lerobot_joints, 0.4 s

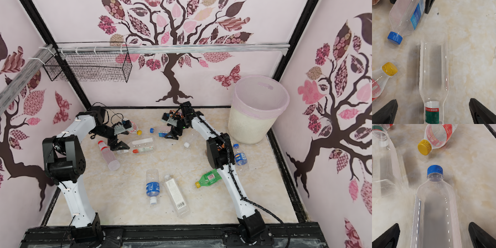R joints 23 160 142 -41 -44 -48, 530 39 43, 9 78 -61, 99 -11 0, 86. L joints 5 120 95 -61 38 82, 425 245 105, 12 -59 -80, -98 -22 1, 89. Camera -115 -58 887, 63 -1 -77, -2 -100 -1
{"right_j1.pos": 22.5, "right_j2.pos": 159.7, "right_j3.pos": 142.2, "right_j4.pos": -41.0, "right_j5.pos": -43.7, "right_j6.pos": -48.1, "right_grip.pos": 97, "left_j1.pos": 5.5, "left_j2.pos": 120.3, "left_j3.pos": 95.4, "left_j4.pos": -61.0, "left_j5.pos": 37.5, "left_j6.pos": 81.8, "left_grip.pos": 100}

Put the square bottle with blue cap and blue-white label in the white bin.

{"right_j1.pos": 22.5, "right_j2.pos": 162.4, "right_j3.pos": 143.7, "right_j4.pos": -40.5, "right_j5.pos": -43.4, "right_j6.pos": -47.4, "right_grip.pos": 78, "left_j1.pos": 5.5, "left_j2.pos": 120.3, "left_j3.pos": 95.4, "left_j4.pos": -61.0, "left_j5.pos": 37.5, "left_j6.pos": 81.8, "left_grip.pos": 100}
